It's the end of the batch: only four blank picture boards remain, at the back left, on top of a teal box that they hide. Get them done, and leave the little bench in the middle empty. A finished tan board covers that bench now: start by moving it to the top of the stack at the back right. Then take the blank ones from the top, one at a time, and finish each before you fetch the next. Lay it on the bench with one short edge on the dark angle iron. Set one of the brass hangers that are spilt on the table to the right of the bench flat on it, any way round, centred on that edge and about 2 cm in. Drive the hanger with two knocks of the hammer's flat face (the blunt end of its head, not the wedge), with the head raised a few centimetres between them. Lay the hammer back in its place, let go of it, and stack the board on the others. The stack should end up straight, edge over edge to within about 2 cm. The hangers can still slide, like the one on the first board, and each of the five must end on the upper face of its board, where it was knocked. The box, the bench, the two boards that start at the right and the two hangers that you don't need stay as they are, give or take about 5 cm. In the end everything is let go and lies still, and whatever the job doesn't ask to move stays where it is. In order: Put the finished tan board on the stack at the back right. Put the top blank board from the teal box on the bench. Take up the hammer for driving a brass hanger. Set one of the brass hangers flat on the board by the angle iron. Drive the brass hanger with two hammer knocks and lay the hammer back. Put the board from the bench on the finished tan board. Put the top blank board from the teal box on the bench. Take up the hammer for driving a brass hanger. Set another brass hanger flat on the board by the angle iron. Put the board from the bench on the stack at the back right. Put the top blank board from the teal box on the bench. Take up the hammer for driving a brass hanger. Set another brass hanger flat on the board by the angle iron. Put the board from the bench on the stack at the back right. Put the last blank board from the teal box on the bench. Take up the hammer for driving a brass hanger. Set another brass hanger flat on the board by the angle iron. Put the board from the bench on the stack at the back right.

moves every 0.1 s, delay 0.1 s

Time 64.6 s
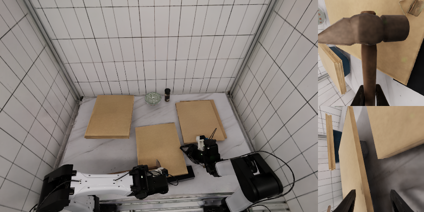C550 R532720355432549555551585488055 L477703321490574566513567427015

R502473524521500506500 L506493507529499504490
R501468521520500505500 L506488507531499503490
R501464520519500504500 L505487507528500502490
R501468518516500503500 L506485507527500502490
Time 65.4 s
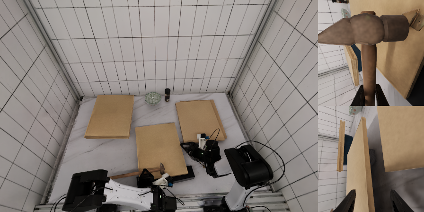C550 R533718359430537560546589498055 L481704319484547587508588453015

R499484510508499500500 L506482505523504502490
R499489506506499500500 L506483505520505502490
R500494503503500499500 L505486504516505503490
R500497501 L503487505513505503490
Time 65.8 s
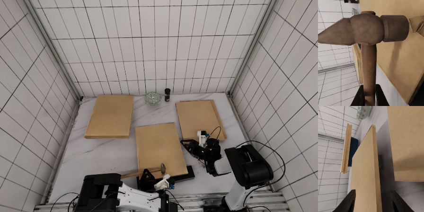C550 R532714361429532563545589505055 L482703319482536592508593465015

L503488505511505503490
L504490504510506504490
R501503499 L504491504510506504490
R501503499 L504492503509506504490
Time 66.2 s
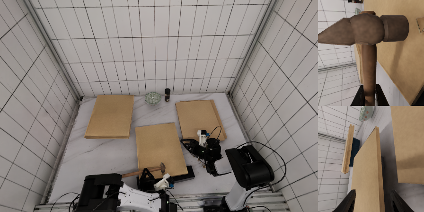C550 R532713362429531563545589507055 L482701319483534593509594467015

R501503499 L503493503507505503490
R500503499 L502494502505503502490
R500503499 L500496502503502501490
R501502500
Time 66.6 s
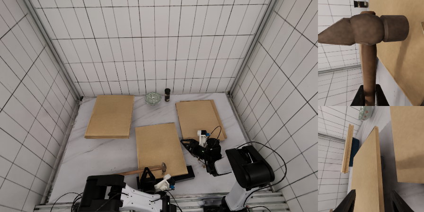C550 R533713361429532563545589506055 L483700320486527595505596473015

hold
hold
hold
hold
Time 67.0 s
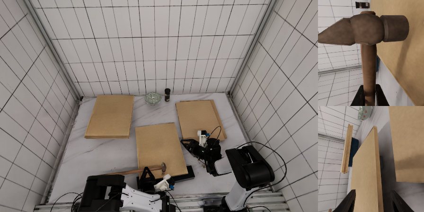C550 R533713361429532563545589505055 L483699320486526596504597474015

L500505502
L500508505
L499522505
L499535503
L499545502
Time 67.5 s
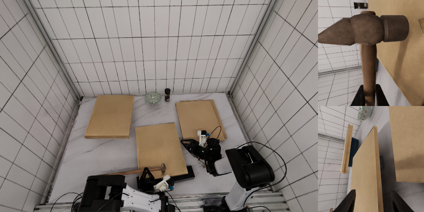C550 R533713361429532563545589505055 L482703321487526596503596474015

L501539501
L504500502500499497490
L504469502497498497490
L503462501496497498490
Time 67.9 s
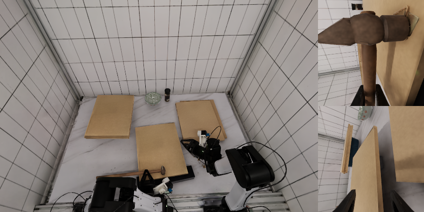C550 R533713361429532563545589505055 L482709321488523597501597477015

L502458502497497497490
L499480502497497499490
L495502502497497502490
L494523501497497502490
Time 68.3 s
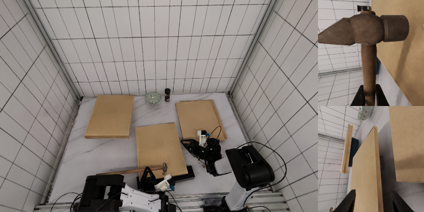C550 R533713361429532563545589505055 L484699321489524596504597476015

L494538501497497501490
L494551500497497500490
L496543500497497498490
L501504501497497495490
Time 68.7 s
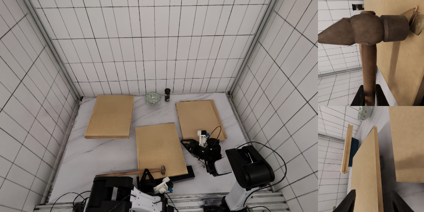C550 R533713361429532563545589505055 L482708321488523597499597477015

L503471501495496495490
L499464502490496496490
L496460503486496495490
L490477505479496495490
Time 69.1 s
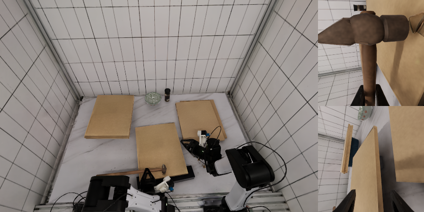C550 R533713361429532563545589505055 L483701321489527596505596473015

L487496505474496498490
L488510505471497498490
L490516503469498497490
L493516501468499494490
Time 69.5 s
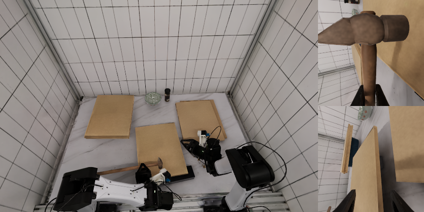C550 R533713361429532563545589505055 L477698324484548586509588453015

L496514500468500492490
L498513500468500491490
L500513499468501490490
L501513498468501489490
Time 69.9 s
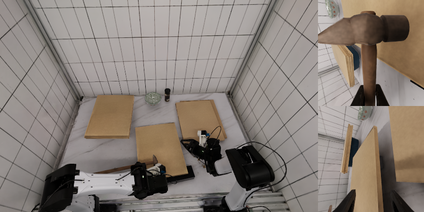C550 R533713361429532563545589505055 L471701326482570569514571431015

L504510498468502487490
L503508500469502486490
L503506502470502485490
L497504508473503484490
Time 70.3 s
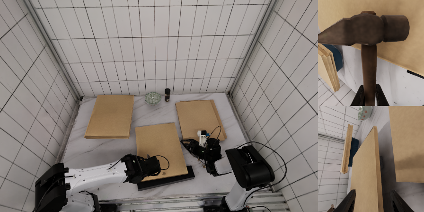C550 R533713361429532563545589505055 L465706327481586548521551416015

L493503513475504484490
L500499511482505484490
L500500512485507485490
L498500515487508485490
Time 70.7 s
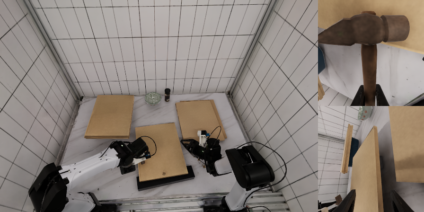C550 R533713361429532563545589505055 L456709331483595526528530409015

L491502522487506484490
L497499519492505486490
L499501520492507486490
L499501523492508486490
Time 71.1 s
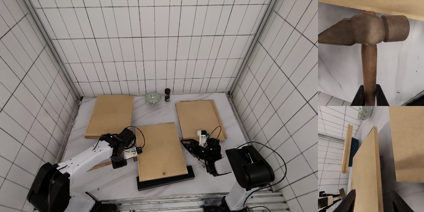C550 R533713361429532563545589505055 L446711335487598513530516406015

L490503529490505485490
L494500527493505487490
L498507524492506486490
L499514522490506485490
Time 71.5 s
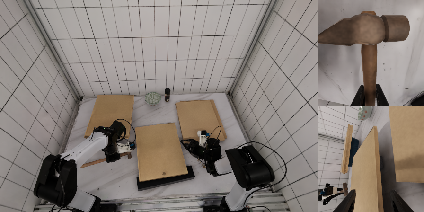C550 R533713361429532563545589505055 L437714340489599502532506406015

L499517521489505484490
L503525518489503485490
L511529514490504485490
L517526511494504485490
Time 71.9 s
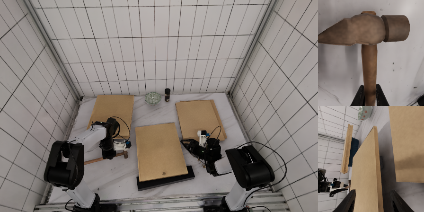C550 R533713361429532563545589505055 L431722343492599487532490406015

L519521512498503486490
L518511513503501486490
L518509513504500487490
L516508511503500488490
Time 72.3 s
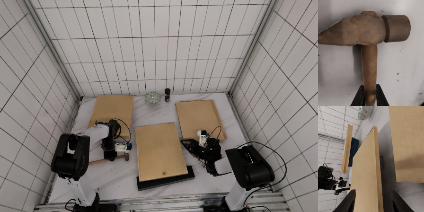C550 R533713361429532563545589505055 L432728344495598482529484406015

L515507508502500489490
L514506507502499489517
L514506507502499490517
L514506507502499490515
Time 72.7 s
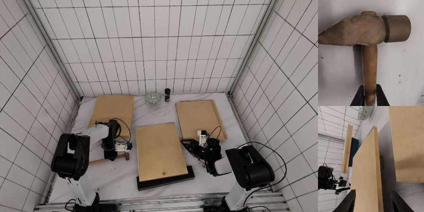C550 R533713361429532563545589505055 L432728345495598483528485405023

L514505505501499490500
L512504502500499491500
L510503500499500492500
L508498500499500494500
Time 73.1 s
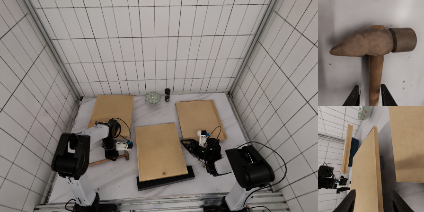C550 R533713361429532563545589505055 L434729347500599485528485405031

L505494500499500496500
L503483502
L501473504
L499462506
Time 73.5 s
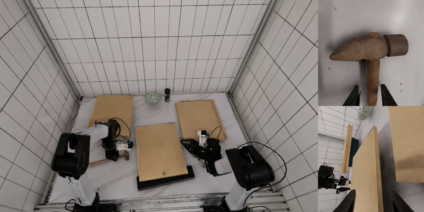C550 R533713361429532563545589505055 L435728347504598483528483406031

L499454507
L498457503
L498462500
L498473496
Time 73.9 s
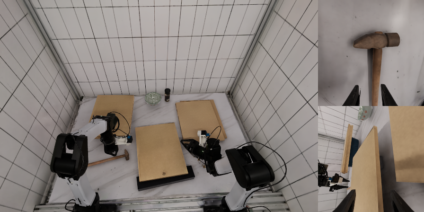C550 R533713361429532563545589505055 L435720350505599484528483405031

L498481495
L499485497
L500486500
L500486501
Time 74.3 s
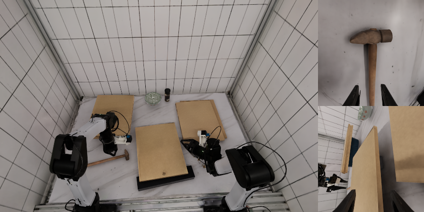C550 R533713361429532563545589505055 L435717348504598481528481406031

L500486502
L500487502
L500491502
L500497500
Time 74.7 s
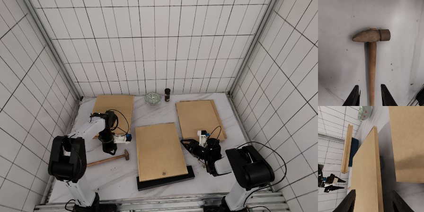C550 R533713361429532563545589505055 L435714349505599484528483405031

hold
hold
hold
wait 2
R494504501499498500500 L498501500501498500529
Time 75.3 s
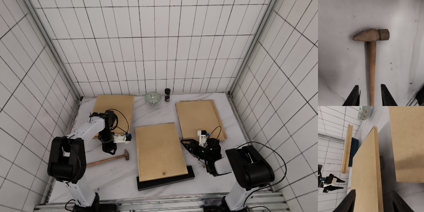C550 R533713361429532563545589505055 L435714349505599484528483405031

R488507502498497500500 L495500501502495500529
R481509501498495500500 L489497501504488499516
R475508498499493500500 L484494502506482499500
R473506496499492500500 L481491502508477498500
